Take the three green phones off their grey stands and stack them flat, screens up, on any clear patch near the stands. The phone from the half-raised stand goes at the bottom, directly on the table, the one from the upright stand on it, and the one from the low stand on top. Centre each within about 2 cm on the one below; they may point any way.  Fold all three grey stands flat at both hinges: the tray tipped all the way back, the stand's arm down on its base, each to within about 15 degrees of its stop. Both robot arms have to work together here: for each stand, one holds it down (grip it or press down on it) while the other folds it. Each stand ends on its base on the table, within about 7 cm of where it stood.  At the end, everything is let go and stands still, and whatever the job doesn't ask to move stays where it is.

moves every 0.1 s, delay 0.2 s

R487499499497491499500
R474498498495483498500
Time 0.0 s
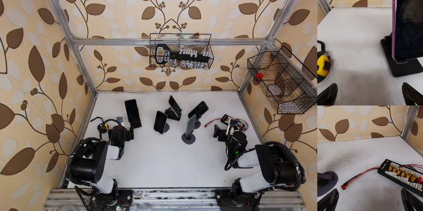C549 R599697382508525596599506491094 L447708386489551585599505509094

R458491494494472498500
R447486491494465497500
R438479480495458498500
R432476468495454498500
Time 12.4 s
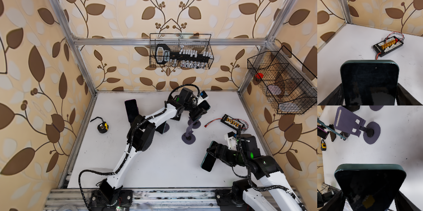C549 R568687336450571549576563486071 L571684406583548528531501405070

L487408480509490497490
L485407474509491497490
L476432462505493503490
L467460453501494510490
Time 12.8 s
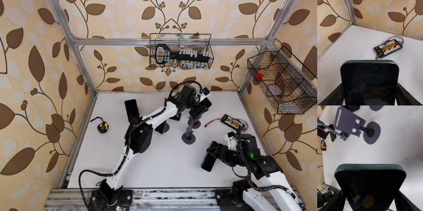C549 R568687336450571549576563486071 L569672402580550534538504407070

L458488442496496517490
L454501435494498520490
L452508434493500521490
L451511435494501521490
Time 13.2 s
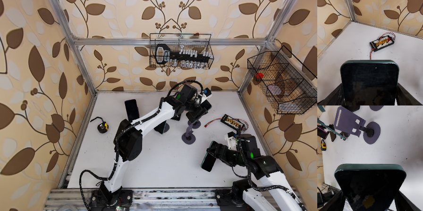C549 R568687336450571549576563486071 L561664386572559536540506409070

L451515438494502520490
L451520439493502520490
L452523442493503520490
L453525444493503520490
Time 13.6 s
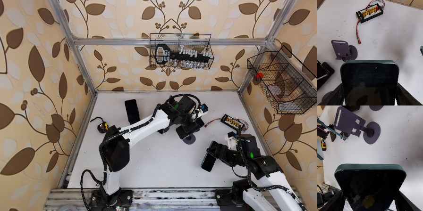C549 R568687336450571549576563486071 L547672364557578526537504407070

L454529448494503519490
L455533451494504519490
L455539461495504517490
L456543469496504516490
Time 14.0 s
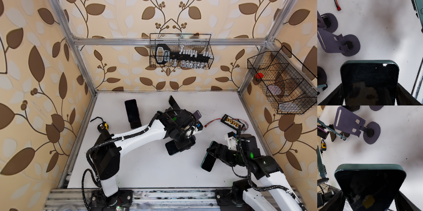C549 R568687336450571549576563486071 L534684346541590515531502405070

L459546480497504514490
L466544489499504511490
L478540496501504506490
L486539499501503504490
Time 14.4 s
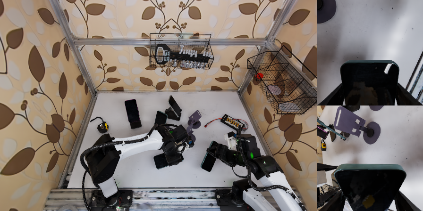C549 R568687336450571549576563486071 L520701334523597505527499404070

L493532502501502502490
L496528504
L495522502501501503490
L492518500500501504490
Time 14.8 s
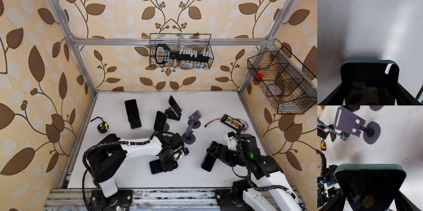C549 R568687336450571549576563486071 L515715332518598503525499403070

L492511500500501504490
L492507500500501504490
L493504500500501503490
L493503500500501503490
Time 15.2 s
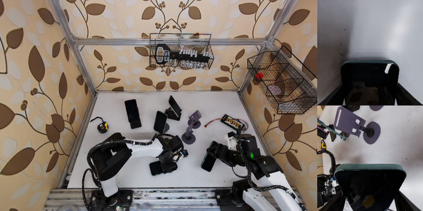C549 R568687336450571549576563486071 L514719332518598503525499403070

L492503500500501504490
L491503499500501504490
L491503499500500504490
L492503499499500504490
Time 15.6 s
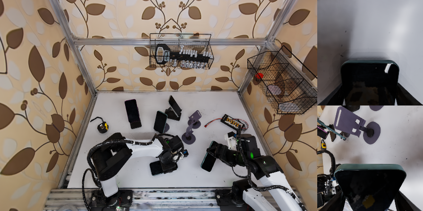C549 R568687336450571549576563486071 L515719332518598504525499403070

L493502499499500503490
L496501499
L496501499
L496501499
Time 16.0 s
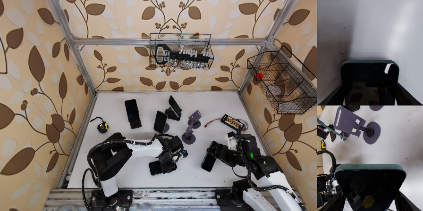C549 R568687336450571549576563486071 L514719332517598504524500403070

L496501499
L497501499
L498501500
L498501500
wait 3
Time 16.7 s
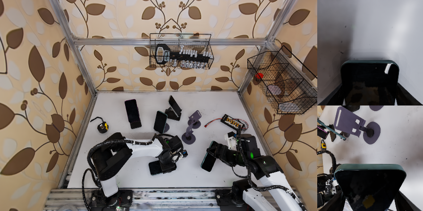C549 R568687336450571549576563486071 L513719332516599504524500403070

hold
L500500499500500500517
L500499500500500500517
R496501500495502500490 L501483501500500499523
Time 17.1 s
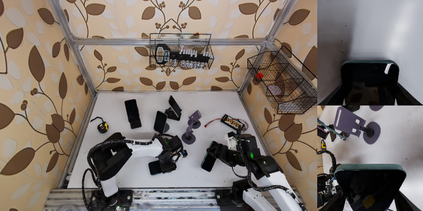C549 R568687336450571549576563486071 L513719332516599504524500403071

R492502501490504501490 L504468502501500498509
R483504501483504500490 L507458506503498494500
R478505501478505500490 L513451511505497489500
R469509499475505497490 L504458516506491484500
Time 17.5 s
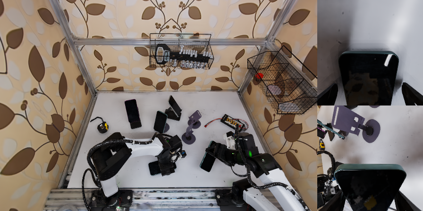C549 R566687336450574545577562482071 L511717331511599501525499403093

R464512497473505494490 L495467521506486482500
R459515494473505490490 L483470528508480476500
R458515493474506488490 L478469534510476471500
R458515491476508485490 L475467544516474466500
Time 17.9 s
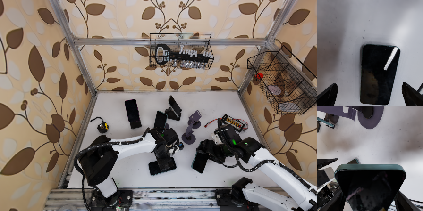C549 R554690336454586523580551469071 L507708336519598508535501406093

R459514489478508483490 L475465552522473462500
R458515489480509481490 L471472554526475464500
R460517488481509480490 L467476554530478467500
R461519487483510479490 L470481546529483474500
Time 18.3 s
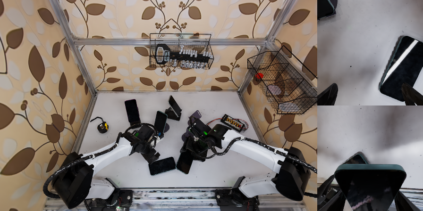C549 R535694337466594503585532459071 L490704347534590527564499423093

R463520485485510479490 L473483538527487480500
R470522483487508480490 L484484527522492486500
R477523482489506481490 L489486520518495490500
R490520483492504483490 L500482517516500492500
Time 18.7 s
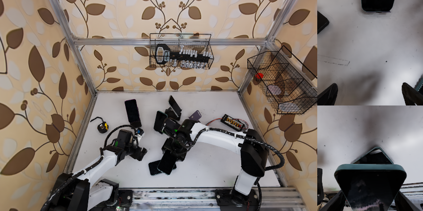C549 R514699336478597492587516453071 L473709355537579549583496444093

R497516485494503486490 L506478516515502494500
R509509487495502488490 L511475516515505494500
R516505489495502489490 L512476515514505495500
R520503490496502490490 L512477514513505495500
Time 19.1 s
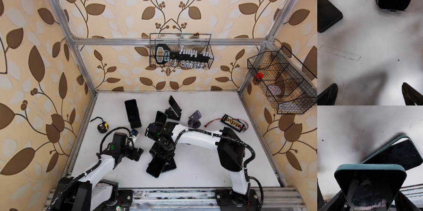C549 R502705335484598488587508450071 L469711356536576554586495450093

R520504490496501490490 L511478514513504495500
R520504490496501490490 L510480513512504496500
R520504490496501490490 L507484511510503497500
R518504490496501491490 L505489508507502498500
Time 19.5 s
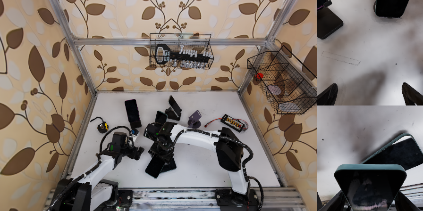C549 R502705335485598488586507450071 L471709357539572557585496448093

R514504492497501493490 L503493505504501499500
R510503494498500495490 L501496503
R507503495498500497490
R505503497
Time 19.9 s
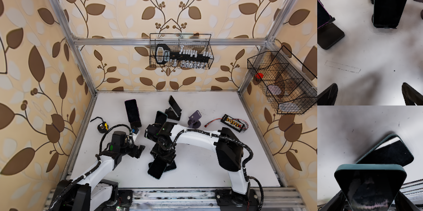C549 R505705333491599486586501449071 L472706359541568561584498446093

R503503498
R502503498
R502502498
hold
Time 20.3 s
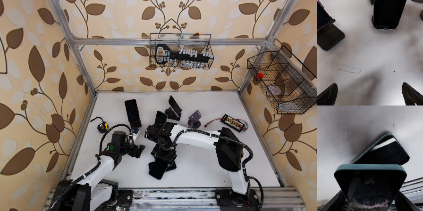C549 R506705332492599485586499449071 L472706360542567561584498446093

hold
hold
hold
hold
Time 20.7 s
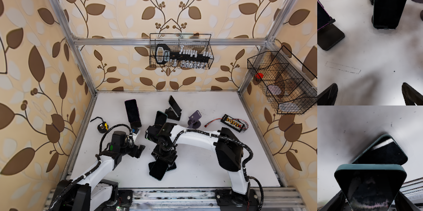C549 R507706332493599485586498449071 L472706359542567561584498446093

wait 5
R497507507501500502490
R496516512502500503490
R498521513501500503490
R500524512
R502522508500500500490
R502520504499499499490
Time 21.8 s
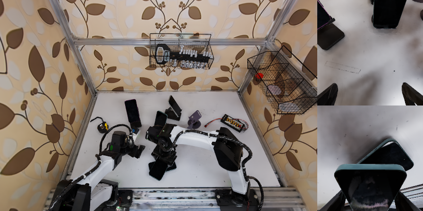C549 R507710333492599485586499448071 L472706359541568561584498446093

R501513502
R500508502
R500504502
R500502502
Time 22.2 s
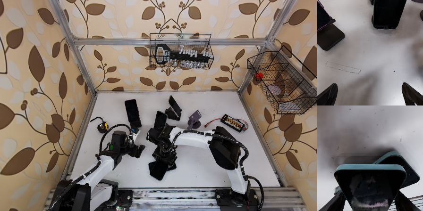C549 R508715334493599484585498448071 L472705360541568561584498446093

R500502502
R501502502
R501502502
R500502502
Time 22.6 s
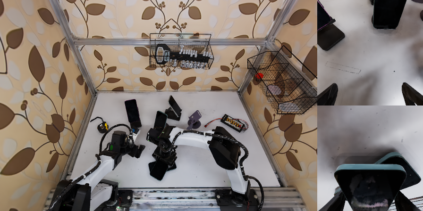C549 R508715334493599485586498448071 L472705360541568561584498446093

hold
hold
hold
R499498500
